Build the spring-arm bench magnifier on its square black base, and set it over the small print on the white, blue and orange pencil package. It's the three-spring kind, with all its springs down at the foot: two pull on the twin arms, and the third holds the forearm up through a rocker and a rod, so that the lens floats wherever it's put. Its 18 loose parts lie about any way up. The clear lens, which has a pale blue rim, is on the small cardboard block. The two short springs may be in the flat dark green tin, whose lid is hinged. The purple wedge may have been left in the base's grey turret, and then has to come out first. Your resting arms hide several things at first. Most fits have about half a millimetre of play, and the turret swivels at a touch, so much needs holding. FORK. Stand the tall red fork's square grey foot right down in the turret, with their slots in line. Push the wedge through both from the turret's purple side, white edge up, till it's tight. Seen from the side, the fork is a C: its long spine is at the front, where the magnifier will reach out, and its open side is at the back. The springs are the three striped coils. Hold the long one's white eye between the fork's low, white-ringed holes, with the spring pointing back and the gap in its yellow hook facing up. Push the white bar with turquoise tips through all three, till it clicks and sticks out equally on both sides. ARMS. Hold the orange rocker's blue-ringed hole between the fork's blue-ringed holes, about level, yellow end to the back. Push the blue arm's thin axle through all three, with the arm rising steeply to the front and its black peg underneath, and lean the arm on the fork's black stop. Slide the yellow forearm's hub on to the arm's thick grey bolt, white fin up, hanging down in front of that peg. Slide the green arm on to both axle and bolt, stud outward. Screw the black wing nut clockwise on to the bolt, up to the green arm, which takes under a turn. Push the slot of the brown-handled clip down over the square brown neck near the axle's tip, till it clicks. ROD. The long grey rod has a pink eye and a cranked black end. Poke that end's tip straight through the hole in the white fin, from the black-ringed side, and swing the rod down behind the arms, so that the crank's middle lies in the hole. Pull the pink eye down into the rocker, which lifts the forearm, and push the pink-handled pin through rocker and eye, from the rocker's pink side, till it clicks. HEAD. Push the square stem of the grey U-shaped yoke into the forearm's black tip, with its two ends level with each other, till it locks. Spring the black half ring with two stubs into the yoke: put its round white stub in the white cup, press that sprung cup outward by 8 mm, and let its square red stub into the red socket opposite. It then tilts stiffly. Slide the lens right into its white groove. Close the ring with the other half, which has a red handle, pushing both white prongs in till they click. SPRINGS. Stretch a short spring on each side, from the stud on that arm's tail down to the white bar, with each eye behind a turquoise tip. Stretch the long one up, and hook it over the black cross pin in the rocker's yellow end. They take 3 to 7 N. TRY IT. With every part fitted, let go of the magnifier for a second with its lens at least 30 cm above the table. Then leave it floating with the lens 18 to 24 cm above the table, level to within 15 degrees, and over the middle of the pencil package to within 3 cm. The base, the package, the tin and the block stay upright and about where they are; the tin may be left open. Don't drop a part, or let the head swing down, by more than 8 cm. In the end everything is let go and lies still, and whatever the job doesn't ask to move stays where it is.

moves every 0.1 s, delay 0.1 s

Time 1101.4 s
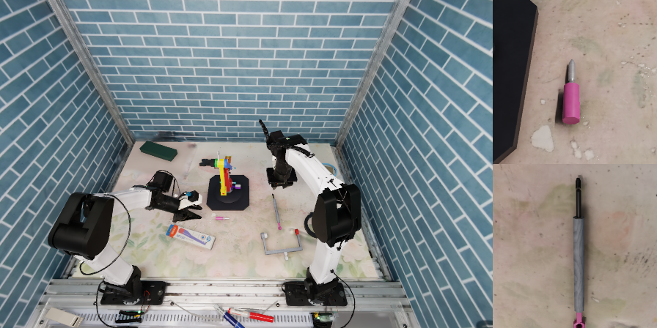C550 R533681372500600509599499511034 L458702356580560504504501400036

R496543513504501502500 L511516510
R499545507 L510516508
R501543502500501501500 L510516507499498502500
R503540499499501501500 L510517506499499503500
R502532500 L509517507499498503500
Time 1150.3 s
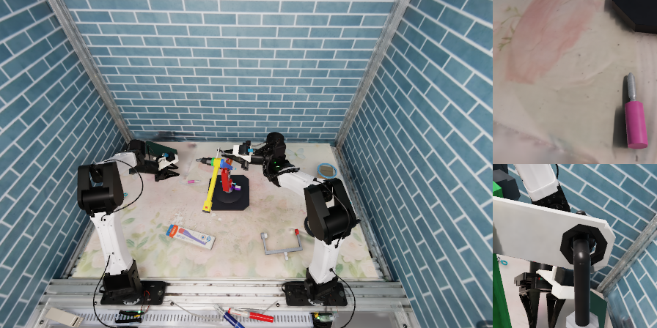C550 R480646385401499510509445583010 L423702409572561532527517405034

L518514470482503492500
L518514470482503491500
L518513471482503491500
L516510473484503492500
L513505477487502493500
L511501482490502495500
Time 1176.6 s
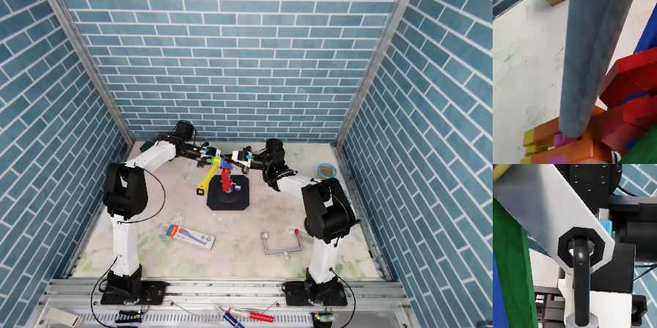C550 R481653387401501517513443581010 L479675401589545506481547414023

L492498505
L493498504
L484493503
L476488502
L471483500
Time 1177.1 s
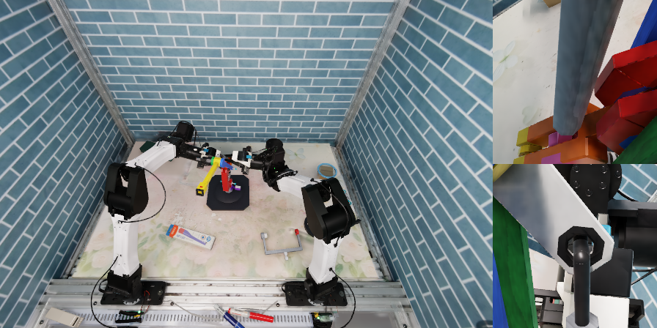C550 R481653386401501517513443581010 L478675402589545505482546413023

L471479498
L474484498500497501509
L476491499498494503509
L477495501496491505505
L475497501495489507500
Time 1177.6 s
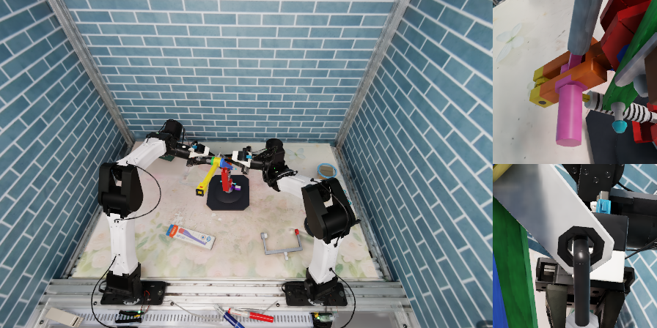C550 R481653386401501517513443581010 L467674404589546508486543411031

L466497503494485509500
L458497504493482510500
L463493503495485509500
R500499502496500500491 L468492502496486508500
R501498504491500501491 L473493500497488508500
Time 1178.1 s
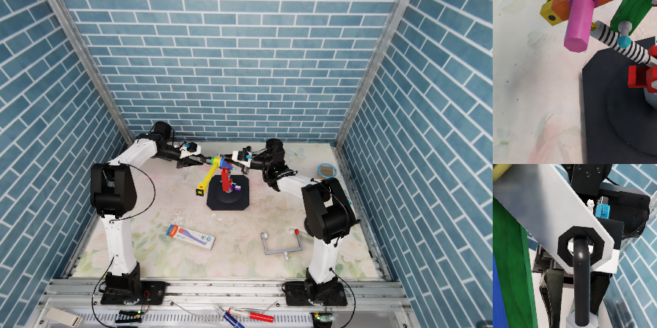C550 R481653386401501517513443581010 L455678406584553516497532405031

R501496506487499502491 L473494498496488508500
R501496506484499502491 L471493499497487508500
R502496507482499503491 L462495499495484509500
R503495508480498503491 L455497498493482510500
R503496507483498503491 L462495499495484509500
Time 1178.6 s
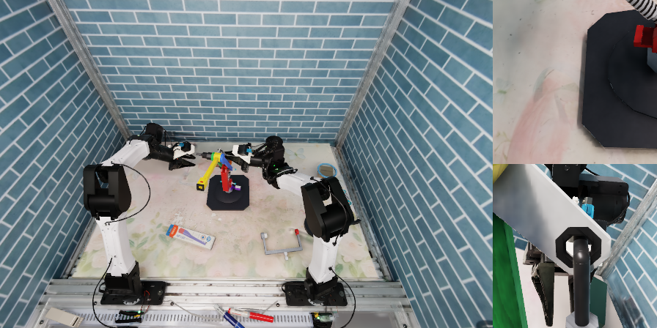C550 R481651389402500517515454587010 L445681406578559522509524403031

R503496508482498503491 L460496496494483509500
R503496508482498503491 L459498494493482509500
R503497506484498502491 L466495494495485508500
R503497507484497503491 L461495494495483509500
R504497508483497503491 L458497491494482509500
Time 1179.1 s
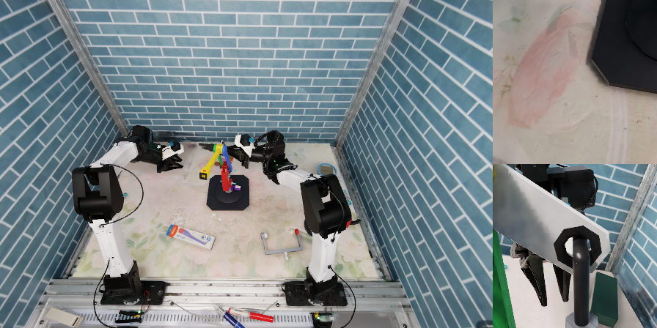C550 R482649394402499518518471594010 L430684406568567530528514405031

R503498506485497503491 L465495491495485509500
R503498506484497503491 L461496491494483509500
R503498508483498503491 L459497489494482509500
R503498506485497502491 L465496489494485508500
R503498507485497503491 L461496487494483509500
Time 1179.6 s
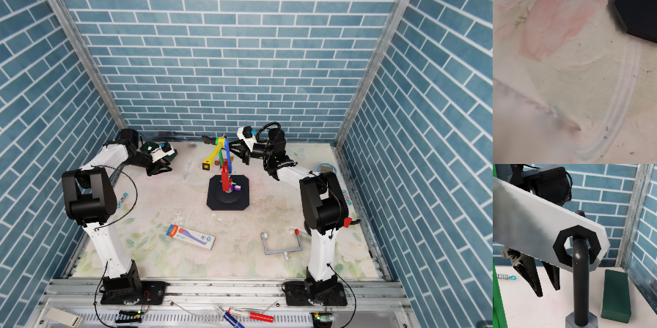C550 R483648398402498519519487597010 L418687403559573534543507410031

R503498508484497503491 L459496486494482509500
R503499506486497503491 L466495486495485509500
R503499507488498502491 L462495484494483509500
R503500508489498502491 L460497482493482509500
R503500507492498502491 L466497483494484508500
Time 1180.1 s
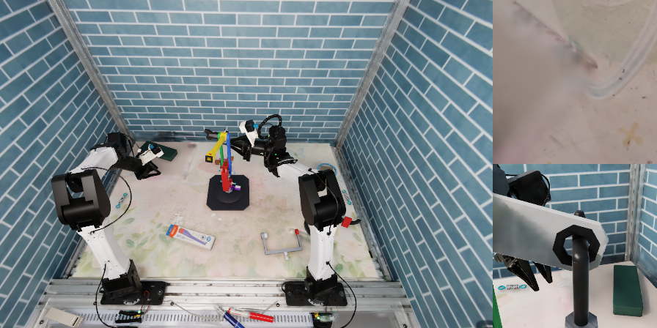C550 R484648402402498519519503598010 L405690399548579537558502419031

R502499503495498501491 L463497480493483509500
R502499500497498501491 L462497478493481509500
L468495480494484508500
L464496478494483509500
L462497476493481509500
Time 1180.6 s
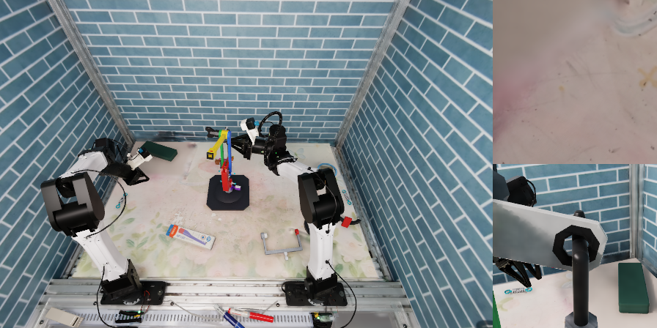C550 R484648403402497519518509598010 L393693393538585537573497432031

L469497478494484508500
L466496476493483509500
L465496473493482509500
L470495476494484509500
L468496471493482509500
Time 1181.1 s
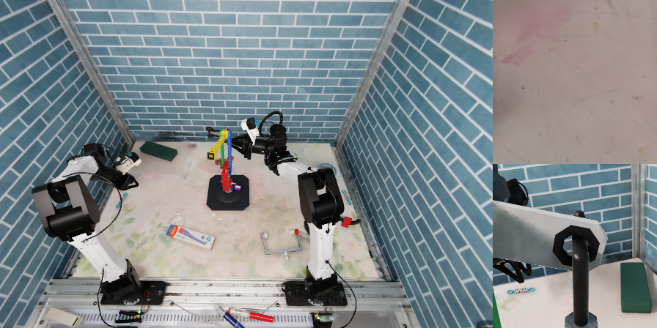C550 R484648403402497518517510598010 L382695385527590535585495448031

L466496470492481509500
L471496473493484508500
L471496473493484508500
L475496473493485508500
L477496472493486508500
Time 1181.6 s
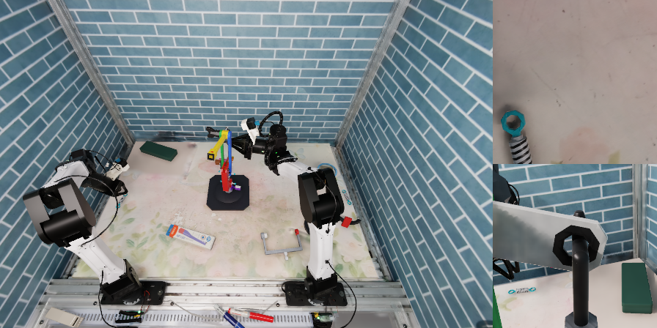C550 R484648403402497517517509598010 L373697377518593532594494465031

L479494476495488508500
L482493479496490508500
L485493481496491507500
L486492483497492507500
L486492483497493507500
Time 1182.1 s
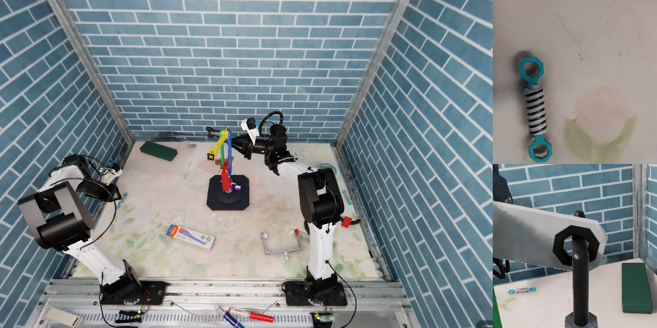C550 R484648403402497517517509598010 L368698371512595528597495477031

L487492483497494506500
L487492484497494506500
L488492484497494506500
L490493485497495506500
L492492488498496506500
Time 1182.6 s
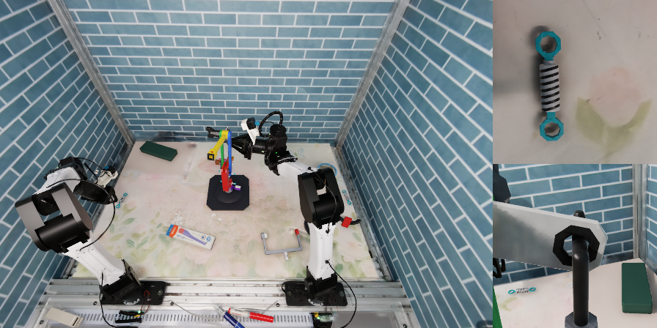C550 R484648403402497517517509598010 L365699368510596527598495482031

L493491490498497506500
L493491491499498506500
L493491491499498506500
L494491492499498506500
L494492494499498505500
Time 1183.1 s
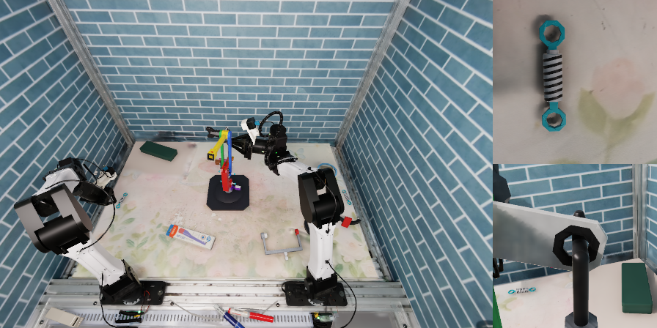C550 R484648403402497517517509598010 L365698367508596526599496484031

L496496496499499503500
L498500497
L499501498
hold
hold
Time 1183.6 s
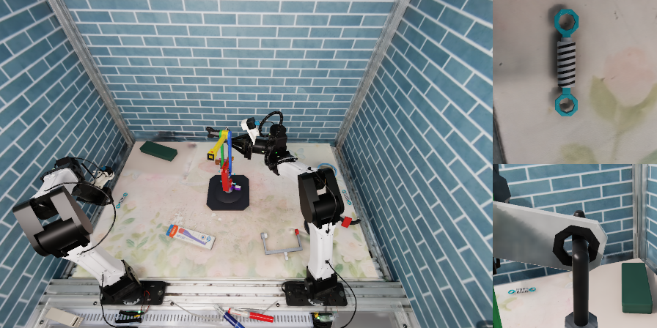C550 R484648403402497517517509598010 L363696365504597526599500485031

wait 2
R500500500500500500514 L506499511506503499500
R500500500500500500514 L511497522513506498500
R508500499500500500512 L513501525515506497500
R516501497 L511501526516506497500
R523501495 L506502524514505498500
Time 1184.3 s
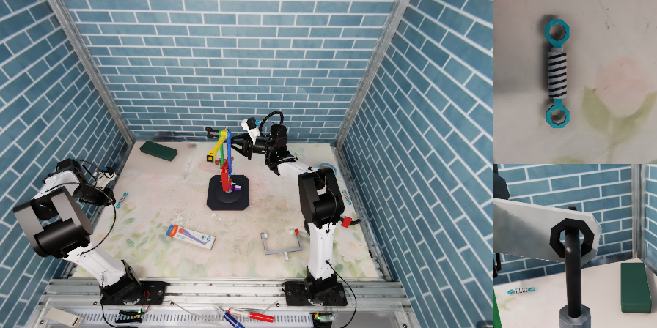C550 R485648404402497518517509598022 L365698366507595530599498484031

R525502492 L503503522513504499500
R525501488 L500504520512503500500
R523495484 L498506517510502500500
R512494487500500499500 L497506516509502500500
R500495491499502498500 L496505515508501499500
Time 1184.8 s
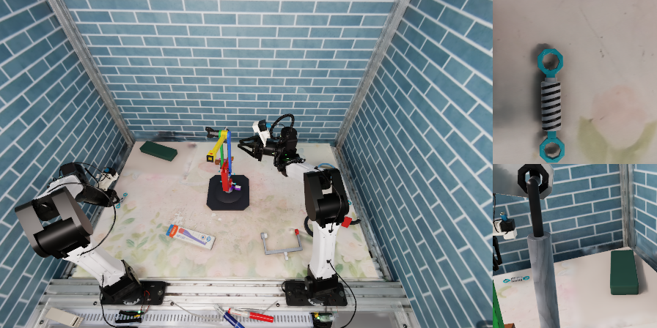C550 R496652405402498520520511597023 L366701370508592539598499482031

R492498493498503497500 L496507514507501499500
R490503494497503496500 L496509513507501499500
R489504496497504496500 L497511512506501498500
R491502497498505496500 L497512512506501498500
R493501499499508497500 L496511512506501498500
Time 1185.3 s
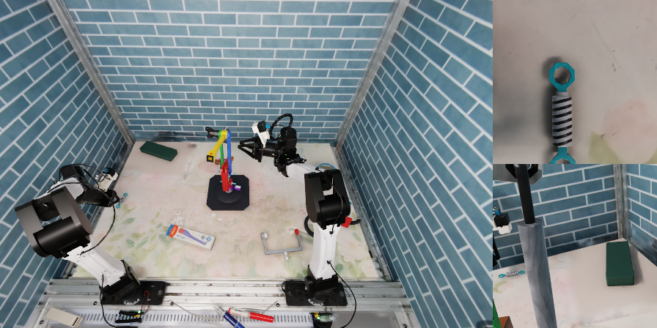C550 R495654405403502523523513596023 L364703372508590543599500483031

R495500501499510497500 L496510512506501498500
R500504500499512498500 L496510512506500498500
R504508499498514498500 L496510512506500499500
R508513499497516498500 L497512512506500499500
R510512500499517498500 L498513513505500499500
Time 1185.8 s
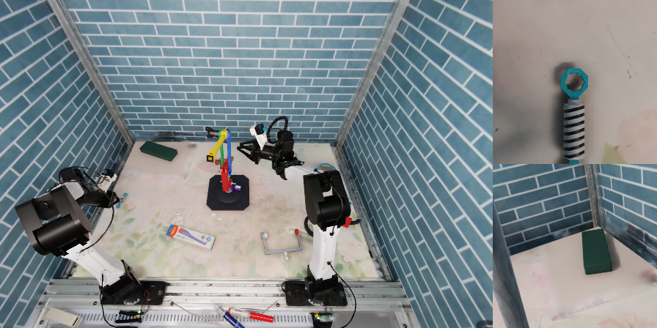C550 R495660408407507536536517592023 L363706373507588546599500484031

R512509498502518497500 L499515514505501498500
R513507495505518497500 L500516516504501498500
R509503487510515495500 L501516516504501498500
R505498481514513493500 L502516517504501499500
R501494475516510492500 L505517516503501498500
